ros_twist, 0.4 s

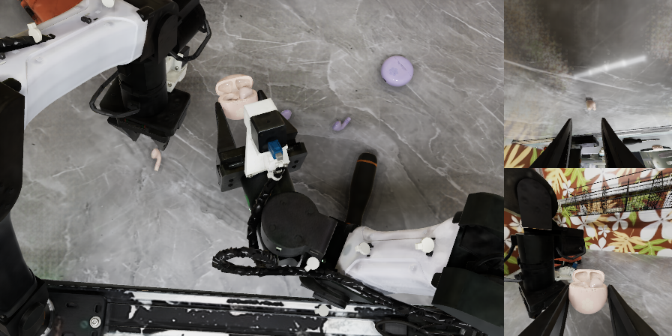R 258 33 171, 93 36 -1, 36 -93 -8, 49. L 255 164 50, -24 8 -97, -29 -96 0, 41. Camera -6 5 803, 29 2 -96, 6 -100 0

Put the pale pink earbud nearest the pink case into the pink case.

right_twist: {linear: {x: -0.001, y: 0.001, z: 0.000}, angular: {x: 0.00, y: 0.00, z: 0.00}}
right_gripper: {position: 0.006}
left_twist: {linear: {x: 0.001, y: 0.001, z: -0.001}, angular: {x: 0.00, y: 0.00, z: 0.00}}
left_gripper: {position: 0.042}
